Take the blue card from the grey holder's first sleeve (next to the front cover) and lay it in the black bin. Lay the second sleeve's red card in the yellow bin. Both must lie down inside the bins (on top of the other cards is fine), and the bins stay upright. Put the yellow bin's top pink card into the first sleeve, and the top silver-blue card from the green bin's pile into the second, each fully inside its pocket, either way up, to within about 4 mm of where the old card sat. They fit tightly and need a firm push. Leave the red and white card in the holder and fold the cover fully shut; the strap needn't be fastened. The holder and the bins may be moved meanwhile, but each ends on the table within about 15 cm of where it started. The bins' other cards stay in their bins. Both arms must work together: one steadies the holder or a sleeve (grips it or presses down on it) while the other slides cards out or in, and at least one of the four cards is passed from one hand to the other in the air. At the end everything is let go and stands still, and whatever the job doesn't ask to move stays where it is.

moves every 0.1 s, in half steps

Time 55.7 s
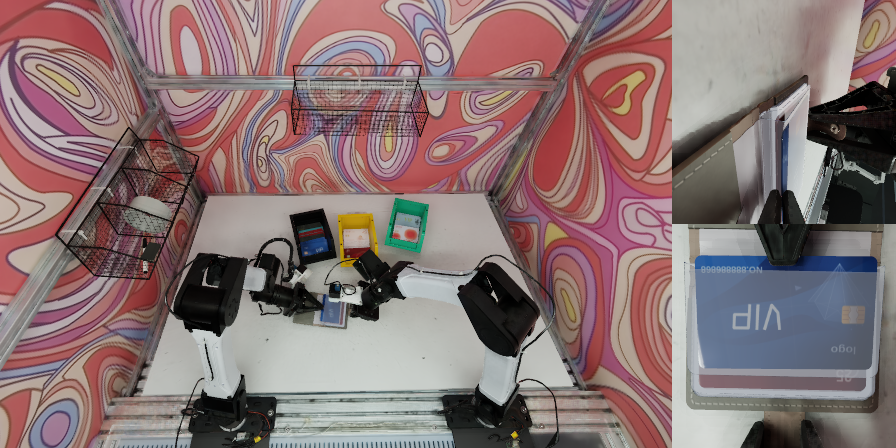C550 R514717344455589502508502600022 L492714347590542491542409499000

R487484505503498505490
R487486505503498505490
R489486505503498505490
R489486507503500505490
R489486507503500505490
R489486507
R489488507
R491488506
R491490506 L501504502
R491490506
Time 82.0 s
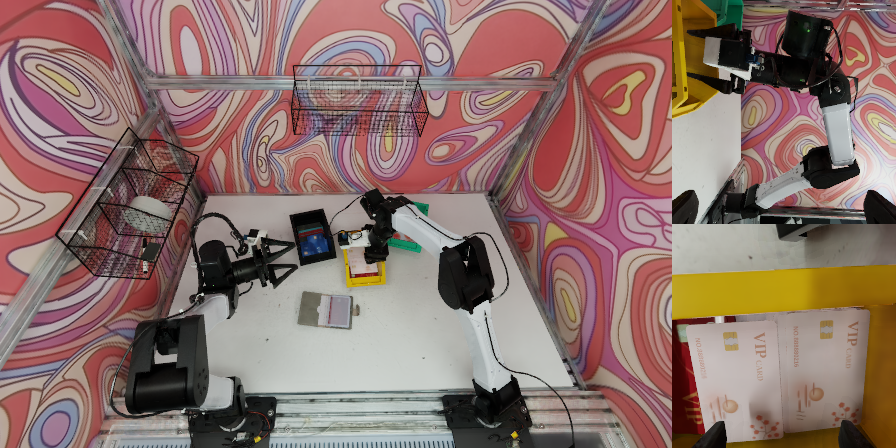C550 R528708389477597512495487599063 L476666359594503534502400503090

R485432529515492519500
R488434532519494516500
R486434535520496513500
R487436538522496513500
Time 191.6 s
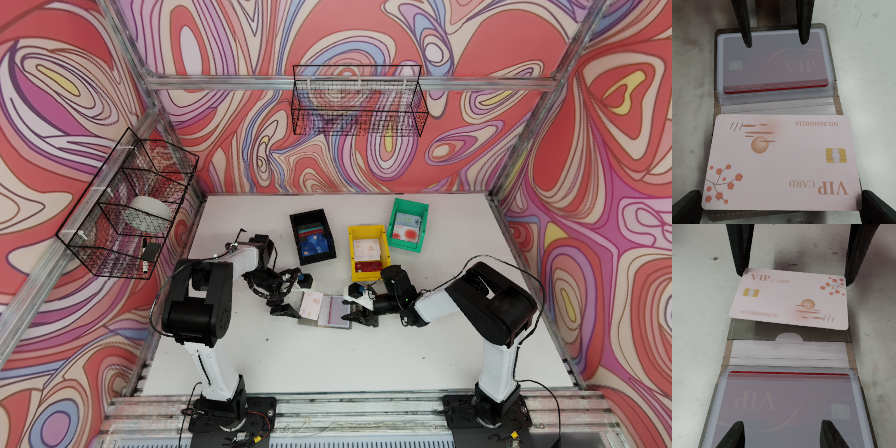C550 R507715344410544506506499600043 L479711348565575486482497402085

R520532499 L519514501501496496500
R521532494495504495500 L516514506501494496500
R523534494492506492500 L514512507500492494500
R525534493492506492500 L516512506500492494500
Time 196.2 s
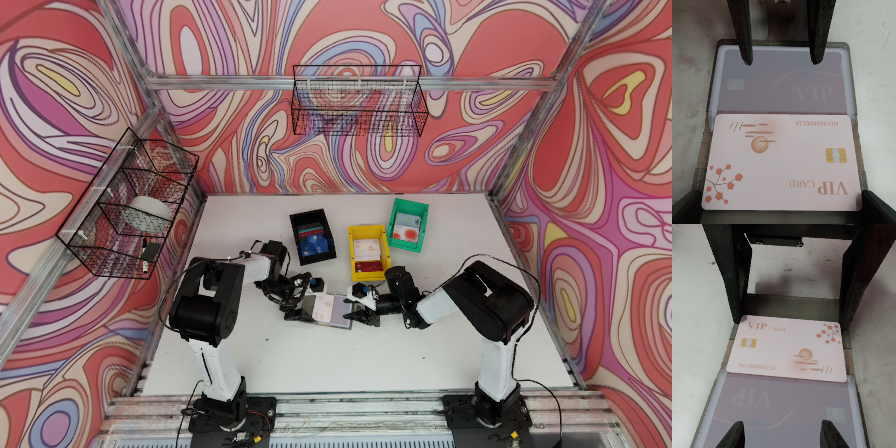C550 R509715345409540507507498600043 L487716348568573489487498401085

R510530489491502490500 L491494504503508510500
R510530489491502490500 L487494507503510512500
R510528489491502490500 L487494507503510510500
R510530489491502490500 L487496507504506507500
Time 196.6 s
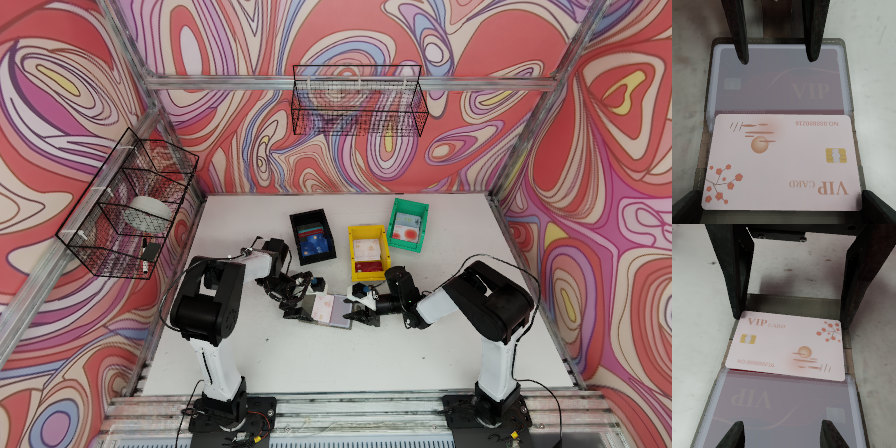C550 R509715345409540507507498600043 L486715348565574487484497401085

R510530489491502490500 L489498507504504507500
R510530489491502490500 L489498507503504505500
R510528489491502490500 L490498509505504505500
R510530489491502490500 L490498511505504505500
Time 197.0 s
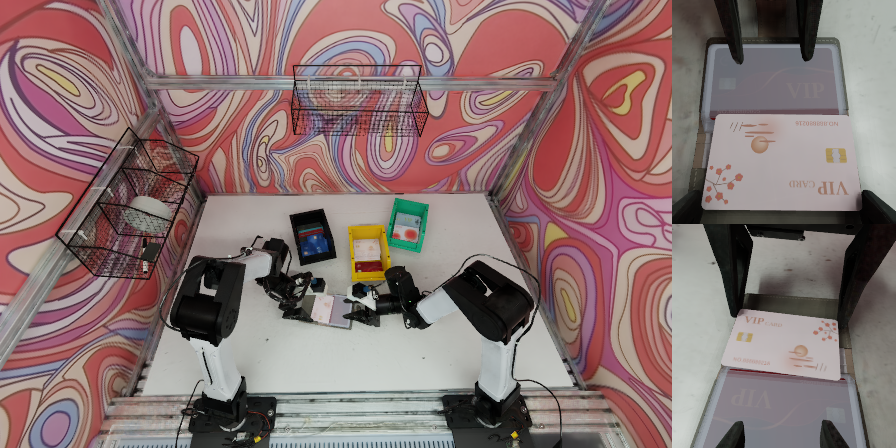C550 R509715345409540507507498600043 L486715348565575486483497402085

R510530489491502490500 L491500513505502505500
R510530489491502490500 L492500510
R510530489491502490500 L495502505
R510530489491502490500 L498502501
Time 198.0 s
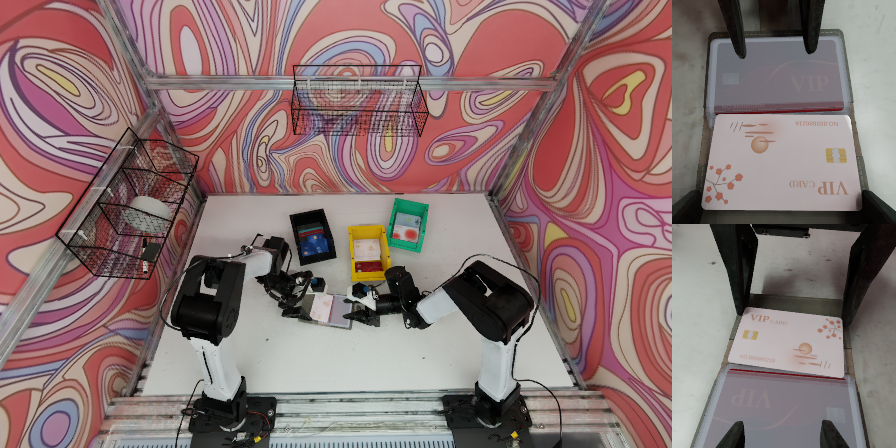C550 R509715345409540507507498600043 L485715349563576486481498402085

R510530489491502490500
R510530489491502490500
R510530489491502490500
R510528489491502490500
R510530489491502490500
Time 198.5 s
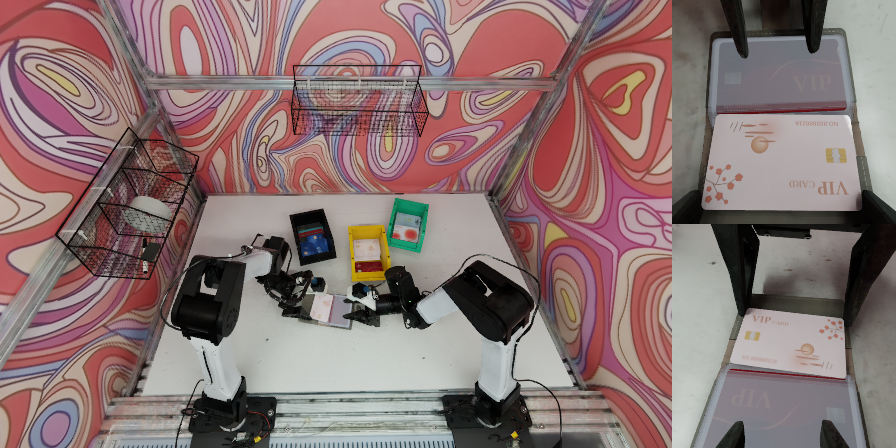C550 R509715345409540507507498600043 L485716349563576487481499402085

R510530489491502490500
R510530489491502490500 L499502496
R510530489491502490500 L499502496
R510530489491502490500 L499502496
R510530489491502490500 L499502496
R510528489491502490500 L499502496
R510530489491502490500 L499502496
R510530489491502490500 L499502496
R510530489491502490500 L499500496
R510530489491502490500 L499500496
R510530489491502490500 L499500496
R510530489491502490500 L499500496
R510530489491502490500 L499500496
R510530489491502490500
R510530489491502490500
R510530489491502490500
R510532489481502490500 L499498496
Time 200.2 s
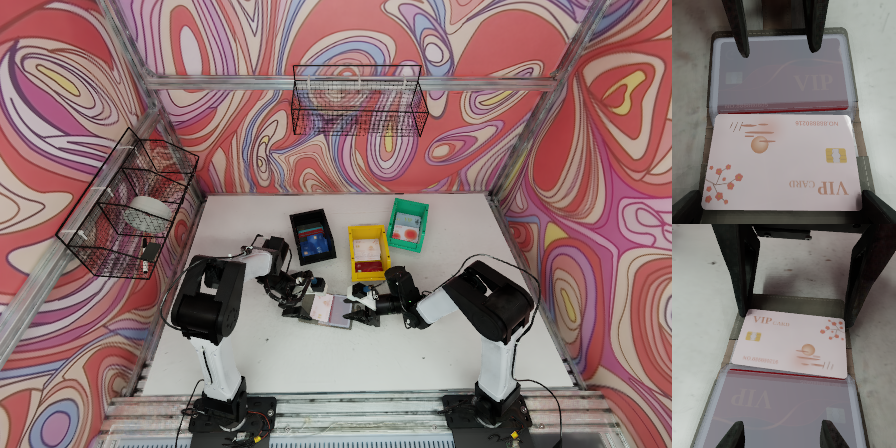C550 R509715345409540507507498600043 L485716349563576487481499402085

R510534489469502492500 L499494496
R510532489471502491500 L499494496
R510532489475502490500 L499494496
R508532490479502489500 L503494497
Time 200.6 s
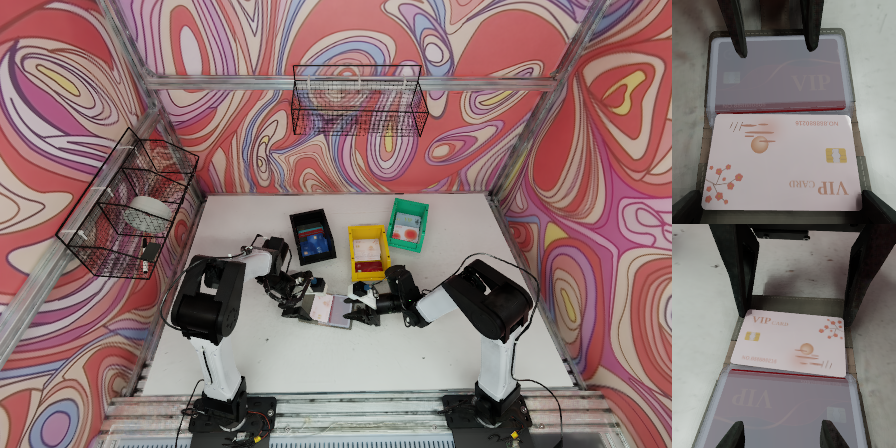C550 R509715345408540505506501600043 L485716349563576487481498402085

R508532490479504491500 L507494496
R508530492481504490500 L506494498
R508532490480504489500 L506494498
R508532490480504489500 L504494499
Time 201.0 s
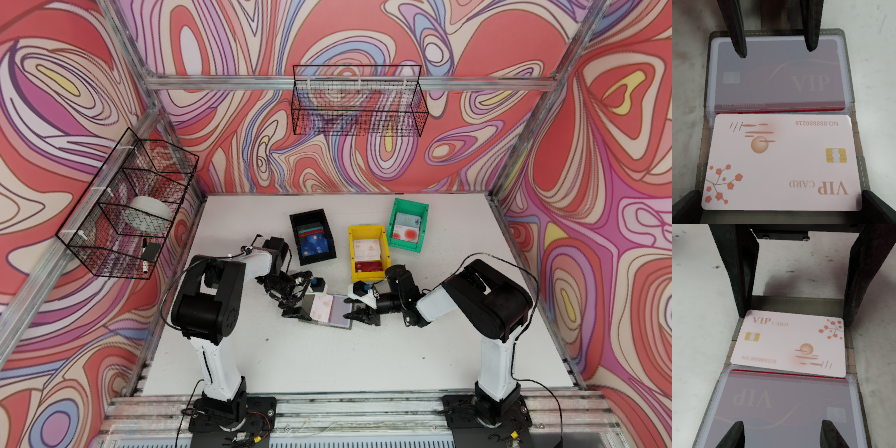C550 R509715345408539504505502600043 L485716349564576487482498402085

R508532490480504489500 L504494499
R508532490480504489500 L504494501
R508532490480504489500 L504494501
R508532490480504489500 L502494501
R508532490480504489500 L502496501
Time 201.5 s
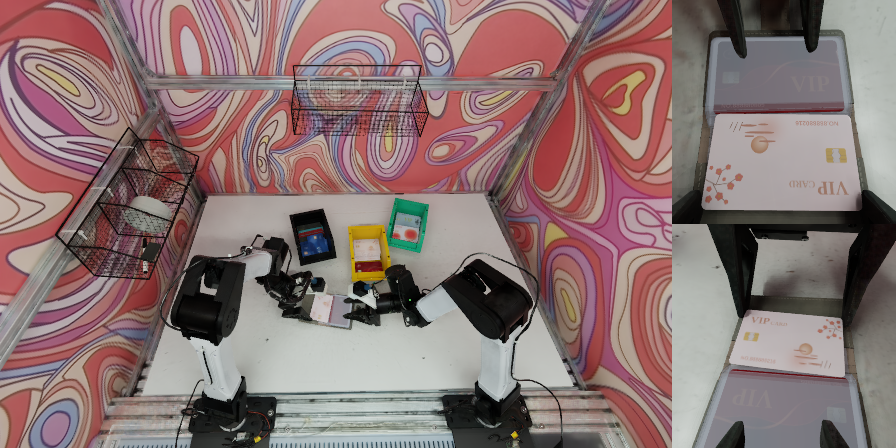C550 R509715345408539504505502600043 L485716349563576486482497402085

R508532490480504489500 L502496501
R508532490480504489500 L503496503
R508532490480504489500 L501496504
R508530490480504489500 L502496506
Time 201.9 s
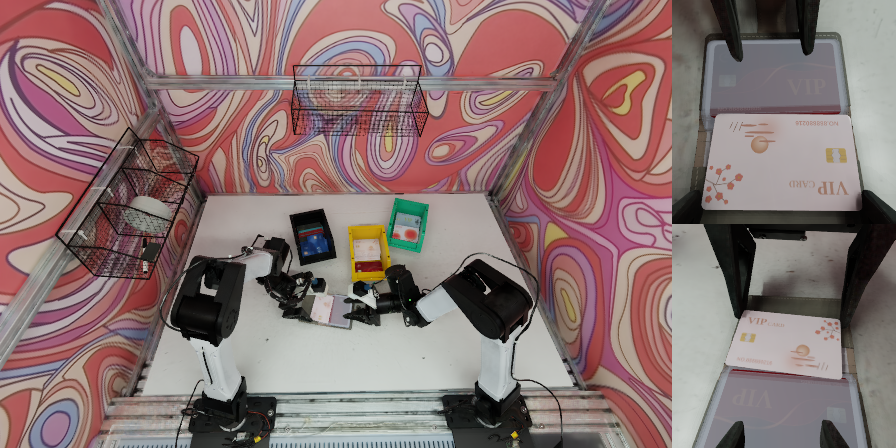C550 R509715345408539504505502600043 L486715348563576486482497402085

R508530490480504489500 L500498506
R508530490480504489500 L500498506
R508530490480504489500 L500498506
R508530490480504489500 L500498506
R508530490480504489500 L500498506
R508530490480504489500 L500498506
R508530490480504489500 L500498506
R508530490480504489500 L502498506
R508532490480504489500 L501498504
R508532490480504489500 L501498504
R508530490480504489500 L501498504
R508530490480504489500
R508532490480504489500
R508530490480504489500 L506498500
R508530490480504489500 L513498501
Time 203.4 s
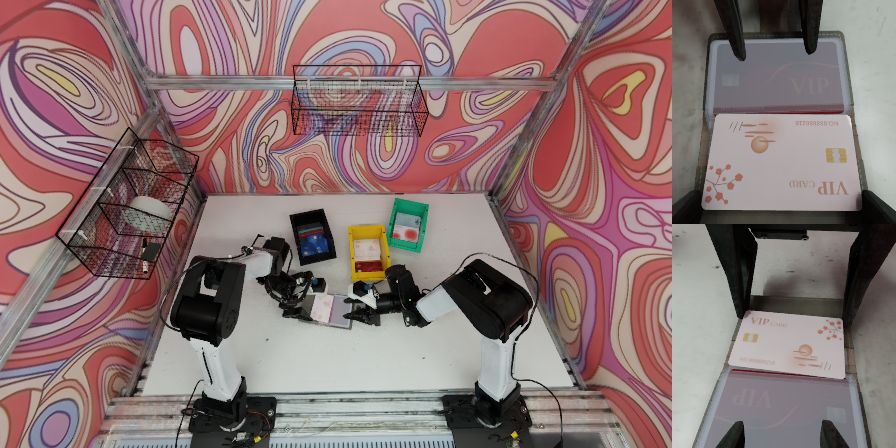C550 R509715345408539504505502600043 L486715349563576487482498402085

R508532490480504489500 L516498500
R508530490480504489500 L520498497
R508530490480504489500 L514498498
R508530490480504489500 L510498499
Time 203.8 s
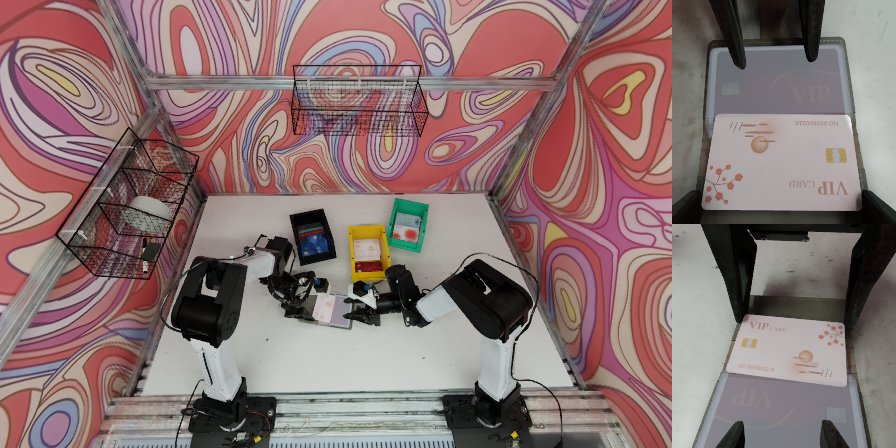C550 R509715345408539504505502600043 L487715349563577487481499402085

R508532490480504489500 L508500498
R508532490480504489500 L508500498
R508530490480504489500 L508500498
R508530490480504489500 L508500498
R508530490480504489500 L508500498
R508532490480504489500 L508500498
R508532490480504489500 L508500498
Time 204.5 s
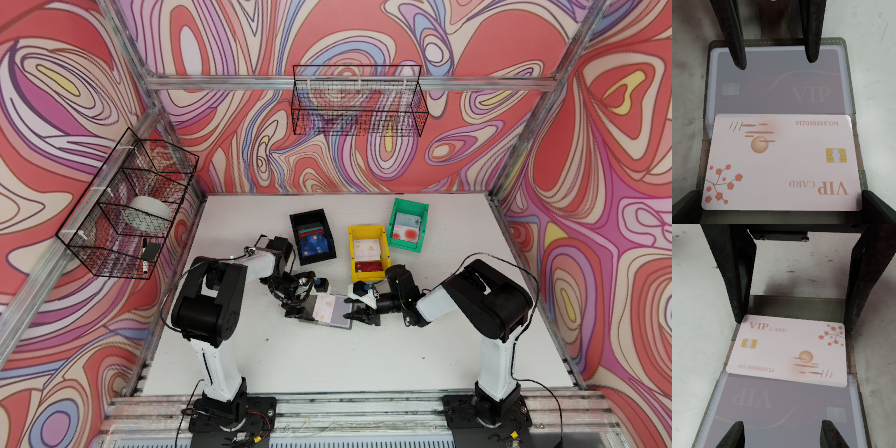C550 R509714345408539504505502600043 L487715349562577487482498402085

R508530490480504489500 L512502499499498496500
R508532490480504489500 L516504498502498493500
R508532490480504489500 L520504499504496491500
R508532490480504489500 L524504498503496489500
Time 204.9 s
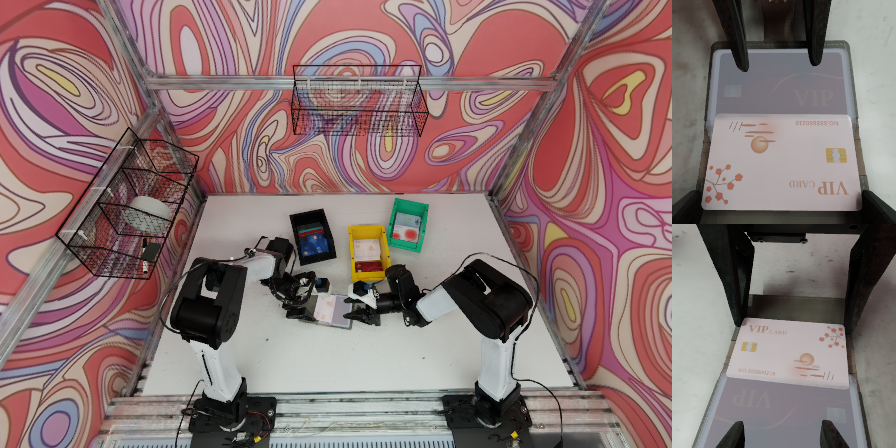C550 R509714345408539504505502600043 L488715348563577489484499401085

R508532490480504489500 L528504495500496485500
R508530490483504490500 L532504496500496484500
R508532490482504488500 L530502494500498485500
R508532490482504488500 L522498496501502487500
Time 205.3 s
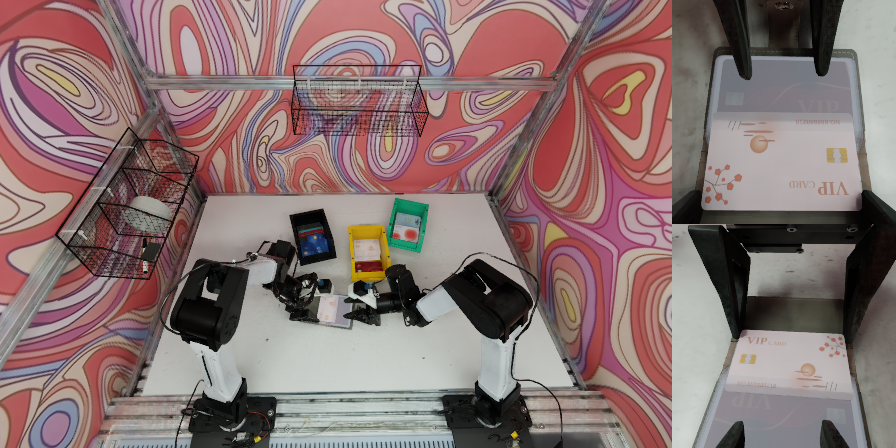C550 R509714345408539504505502600043 L490716348565576491488499401085

R507532488480504489500 L517496495501504487500
R508532490480504489500 L515496496501504487500
R508532490482504488500 L515496496501504487500
R507532488480504489500 L515496496501504489500
R507532488482504488500 L515496496501504489500
R508532490482504488500 L515496496501504489500
R520534489484508488500 L515494496501504489500
R534538489486512487500 L515494496501504489500
R547540490488516487500 L515494496501504489500
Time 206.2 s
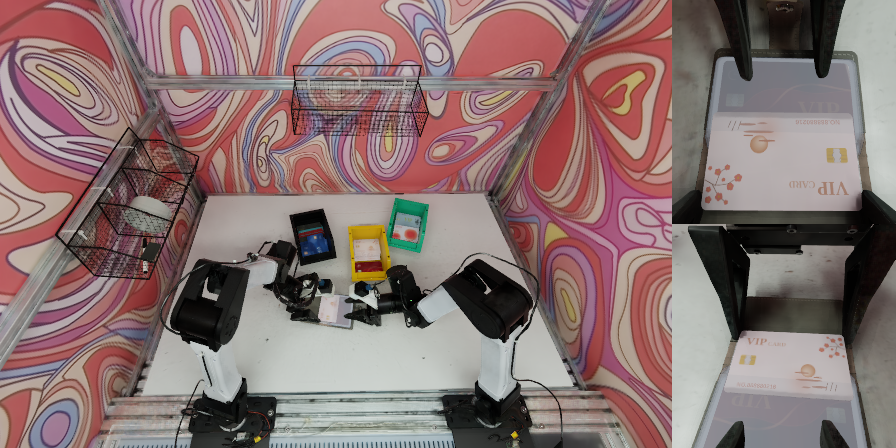C550 R510715345408538506506501600043 L491716348565575491488499401085

R555540490490518486500 L512494497501504489500
R545540490488516485500 L505494497500504492500
R533540491486514485500 L503496497500504492500
R523540492486510485500 L501496498500504494500
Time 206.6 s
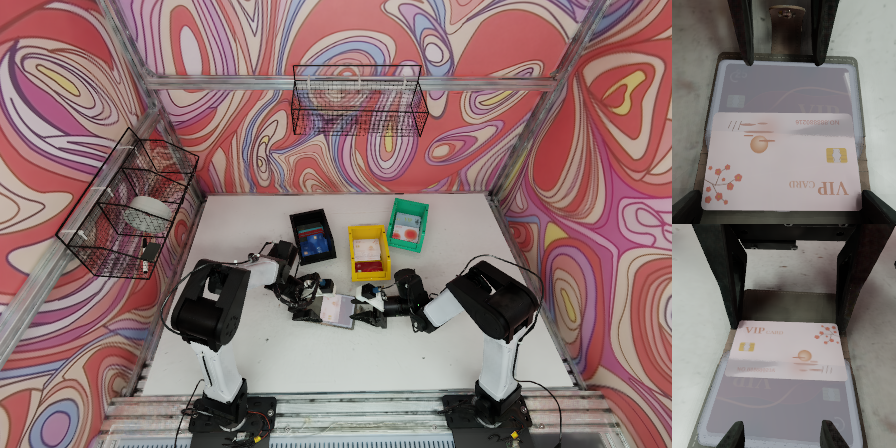C550 R514715345408538510510498600043 L492716348567574491488500401085

R521540493483510484500 L501498496500502494500
R521540493483510484500 L509498496
R521540493483510484500 L517498494499504496500
R521540493481510484500 L523498494
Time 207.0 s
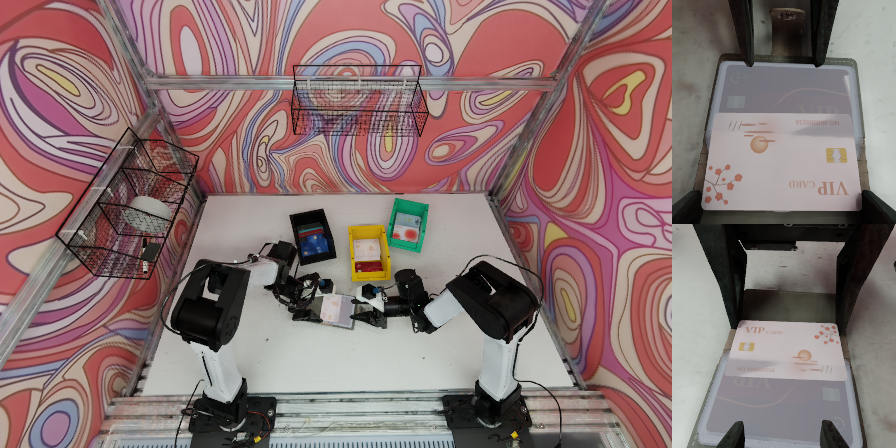C550 R514715345408538510510498599043 L492716348568573492488500401085

R521540493481510484500 L529498492497502497500
R519538493481510484500 L529498492
R519538493481510484500 L531498494
R519538493481510484500 L533498493498502499500
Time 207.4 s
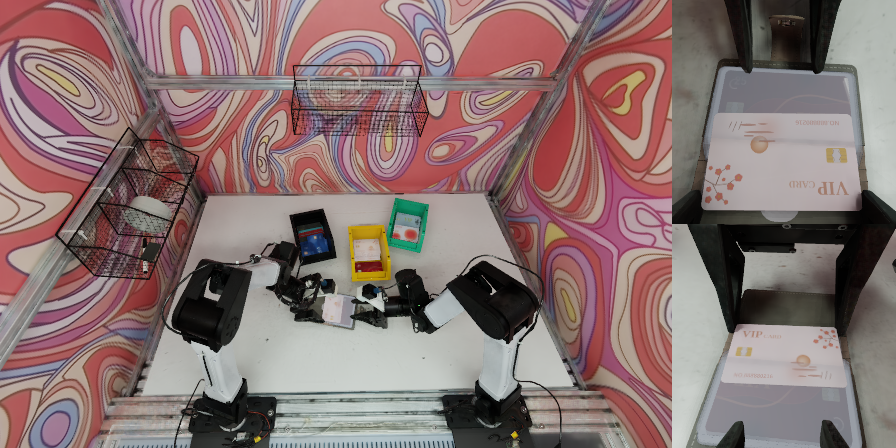C550 R514715345408538510510498599043 L494716348568573491488499401085

R518540491481510484500 L533498493
R516538492481510484500 L533498493
R516538492481508484500 L532498496496502499500
R516540492481508484500 L530498496
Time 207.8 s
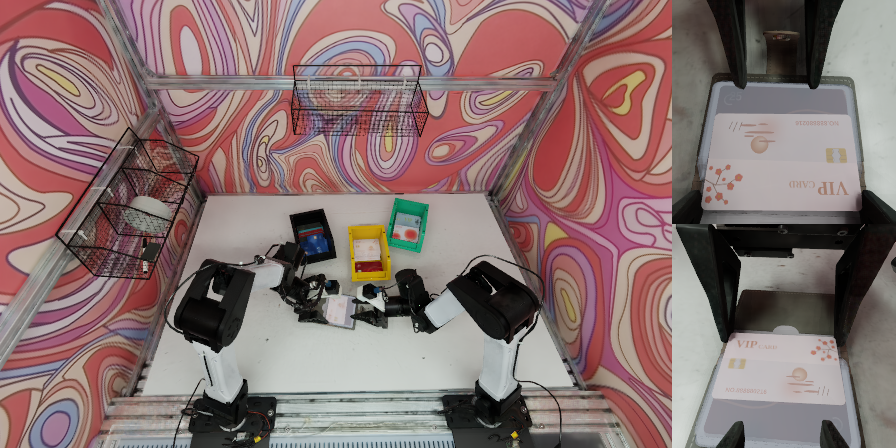C550 R515715345408538510510498599043 L497716347568572490486499401085

R516540492481508484500 L526498497
R516540492483508484500 L520498499
R516538492483508484500 L518498499
R516538492483508484500 L516496500
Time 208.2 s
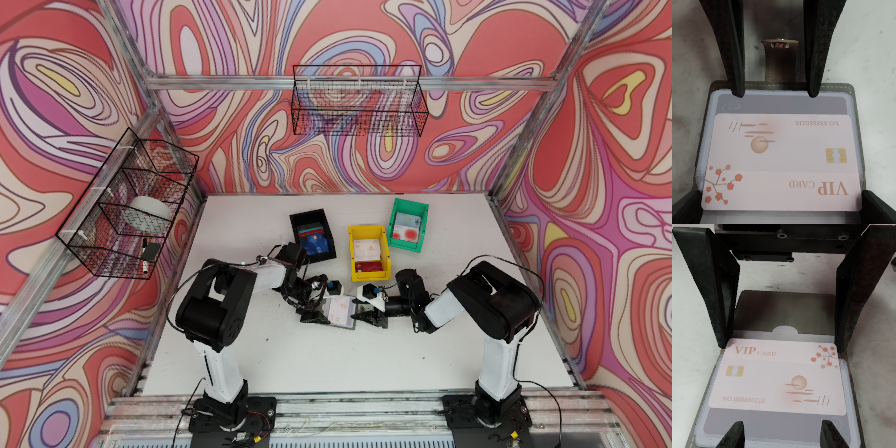C550 R515715345408538510510498599043 L498716347569572490486499401085

R516538492483508484500 L515496500
R516538492483508484500 L511496501
R514540492484508486500 L507498502
R514540490484508486500 L503498503
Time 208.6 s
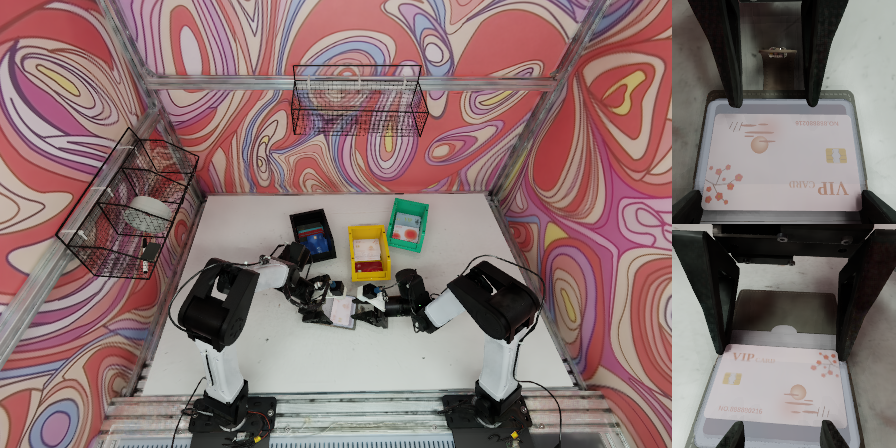C550 R515715345408538510510498599043 L500716346568572489485499401085

R514540490484508486500
R516540490481508484500
R516542490481508484500
R516540490481508484500
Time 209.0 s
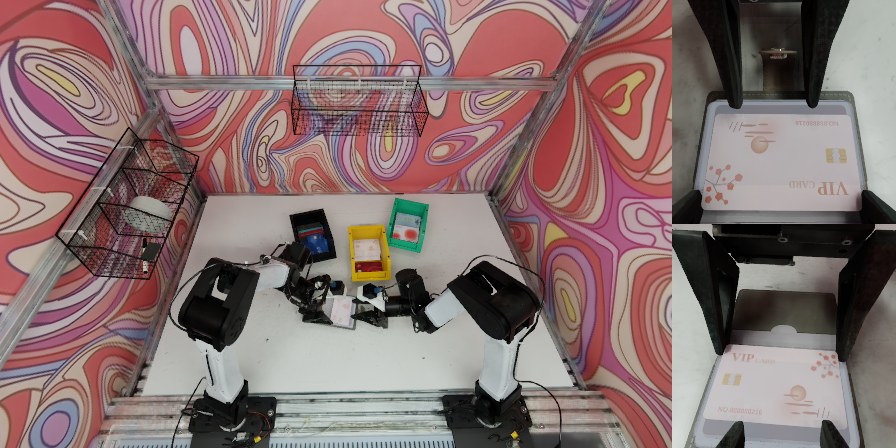C550 R515715345408538510510498599043 L500716346568572488485498401085

R514540490483508484500 L504498501
R514540490483508484500 L508498500499498498500
R514540490483508484500 L512500499
R514540490483508484500 L516500500501500496500
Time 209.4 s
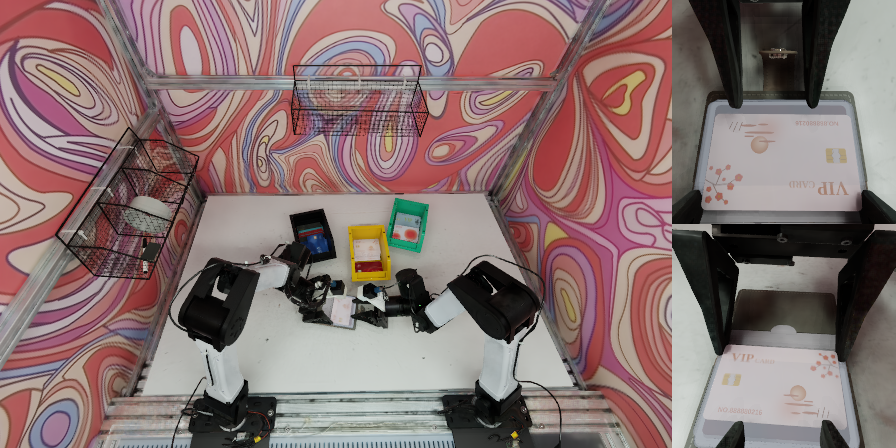C550 R515715345408538510510498599043 L500716346568572488485498401085

R514540490483508484500 L516500500
R514540490483508484500 L516500500
R514540490483508484500 L516500500
R514540490485508483500 L516500500
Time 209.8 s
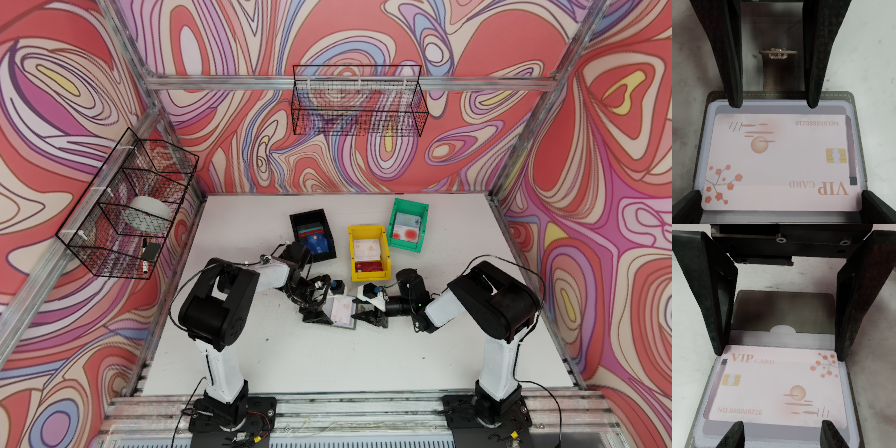C550 R515715345408538510511499599043 L500716346568572488486497401085

R514540490485508483500 L516500500503500495500
R514540490485508483500 L516500500503500495500
R514540490485508483500 L515500500503502495500
R514540490485508483500 L515500500503502495500
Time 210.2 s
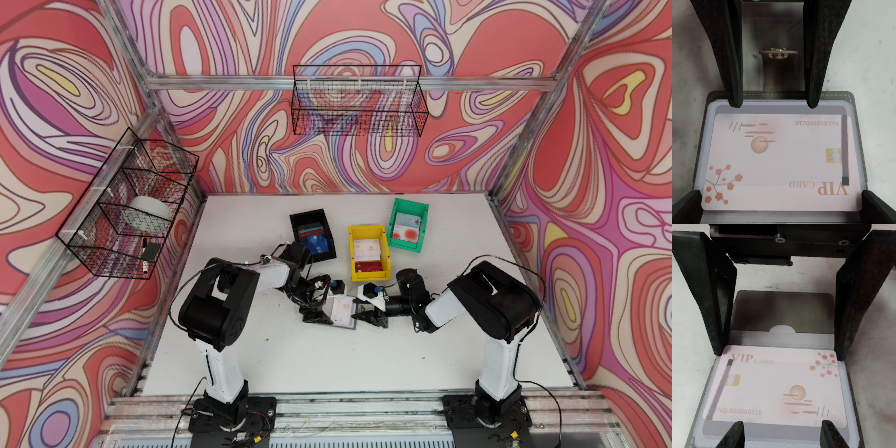C550 R515715345408538510511500599043 L500716346568572488486497401085

R512540491485508483500 L510500499503502495500
R512540491486508485500 L504500499505502495500
R512540491486508485500 L500500500505502495500
R514540490485508483500 L500500500505502495514
R514542490485508483500 L500502500503502495507
R514542490485508483500 L500502500505502495505
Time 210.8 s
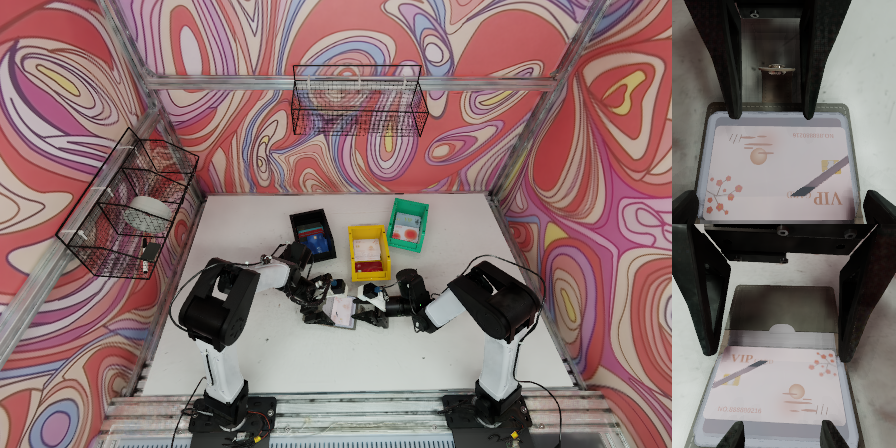C550 R515715345408538511511499599043 L502715346571569487485496401090

R512538491486506485500 L490510503507500502500
R512538489486506485500 L488512503507500504500
R512538489486508485500 L485516504506500507500
R512538491484508486500 L482518503506500509500
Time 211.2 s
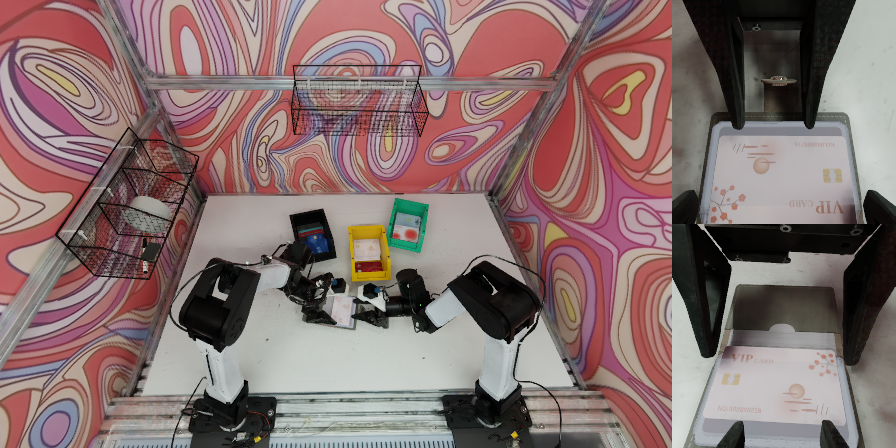C550 R515715345408538511511499599043 L503714346573568487485497401090

R512538489484508486500 L482518501504500509500
R512538489484508486500 L479516499503498505500
R512538489484508486500 L478514502501496502500
R512540489484508486500 L480510503
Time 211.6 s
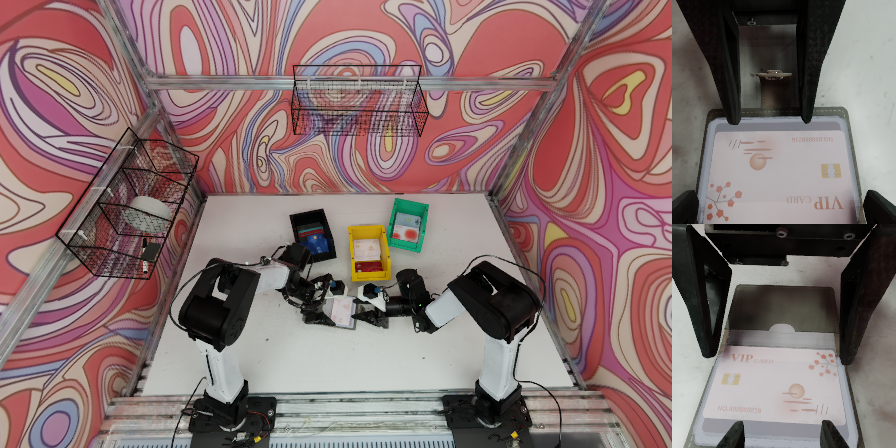C550 R515715345408538511511499599043 L502715346573567488484499401090

R512540489484508486500 L482508501497496503500
R512538489484508486500 L487508499497496505500
R512538489483508484500 L491506498
R512538489483506484500 L491506498
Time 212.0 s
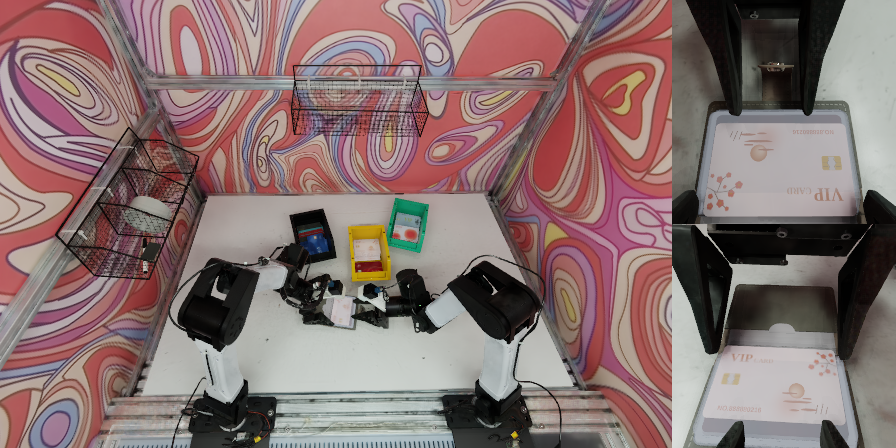C550 R515715345408538511511498599043 L501715346573567488485499401090

R512538489484508486500 L492504500
R510538491484506486500 L492504502
R512538491484506486500 L494502502
R512538489484506486500 L494500502
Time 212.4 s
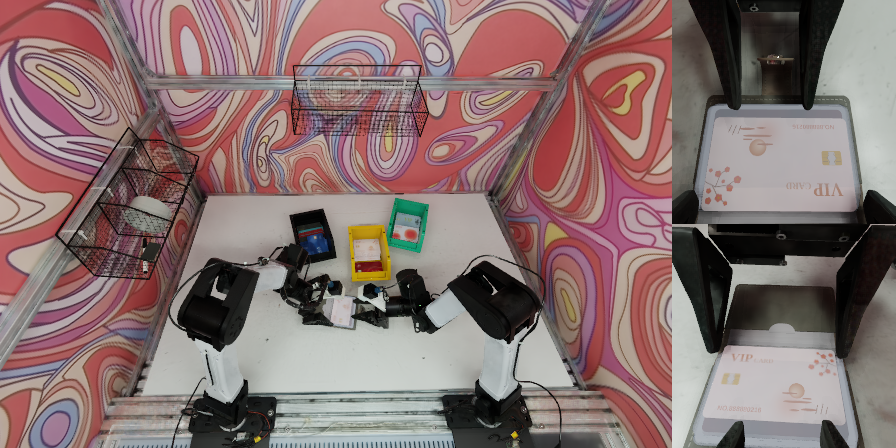C550 R515715345408538511511498599043 L500716346572568488485498401090

R510536491484508486500
R510536491484508486500
R510536491484508486500
R512536491484508486500
R510536491484506486500
R512538491484508486500 L501498502499500498495
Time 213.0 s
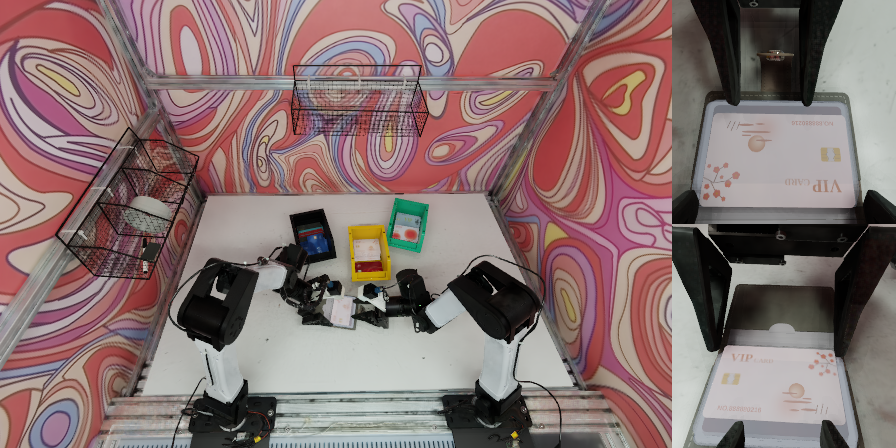C550 R515715345408538511511498599043 L500716346572569488486498401090

R510536491484508486500 L501498502499500498495
R510536491484506486500 L501498504499500498490
R512538489484506486500 L502498501499502498490
R510536489484506486500 L502498499499502498490
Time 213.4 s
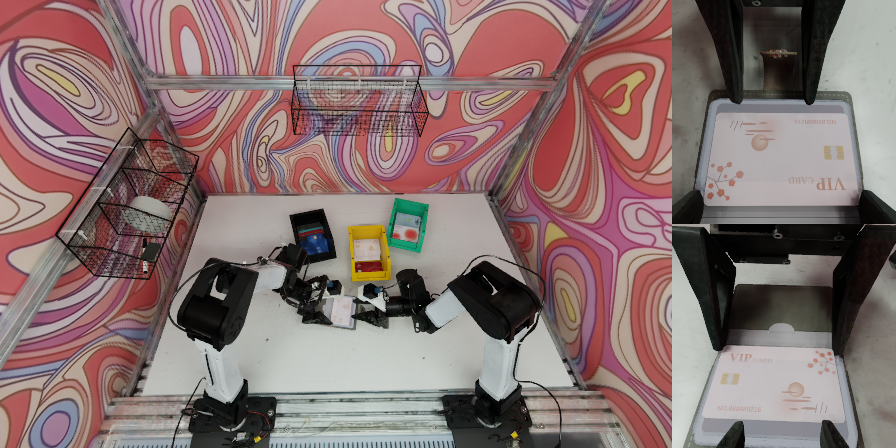C550 R515715345408538511511498599043 L500716346572569489486498401084

R510536489484506486500 L502498499499502498495
R510536489484506486500 L502500499499502498495
R510536491484506486500 L502500499499502498495
R510536491484506486500 L502498499499502498505
R510536489484506486500
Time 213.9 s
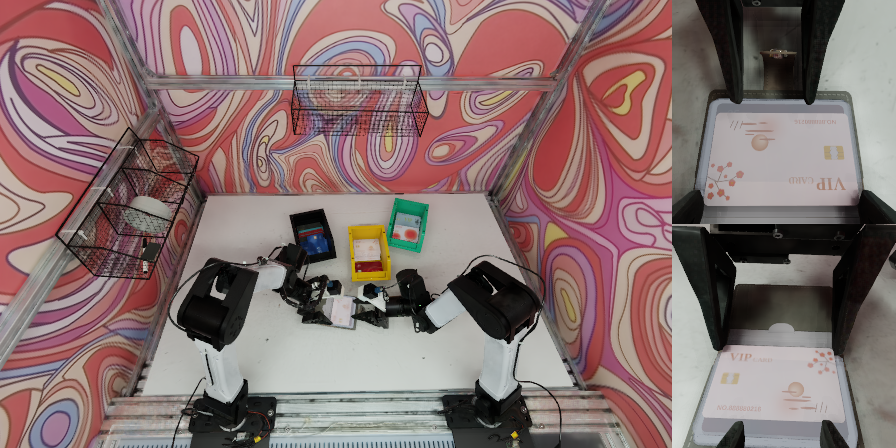C550 R515715345408538511511498599043 L500716346572569489486498401084

R510536491484506486500
R510536489484506486500
R510536489484506486500
R510536489484506486500
